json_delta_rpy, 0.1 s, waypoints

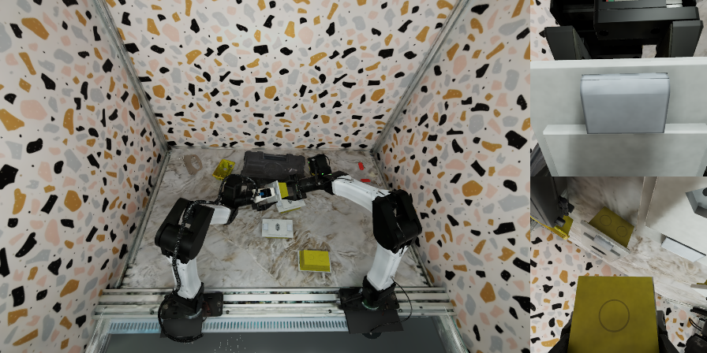R 383 -20 135, 12 83 -54, -86 -18 -47, 57. L 375 20 136, 34 -92 -22, -85 -20 -49, 77. Camera -114 93 882, 61 -5 -79, -4 -100 3

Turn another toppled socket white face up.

{"right": {"position": {"x": 0.2, "y": -0.1, "z": 0.1}, "rotation": {"roll": 0.0, "pitch": -0.6, "yaw": -0.1}, "grip": 0.53}, "left": {"position": {"x": -0.6, "y": -2.6, "z": 4.1}, "rotation": {"roll": -0.4, "pitch": -0.8, "yaw": -0.7}, "grip": 0.74}}
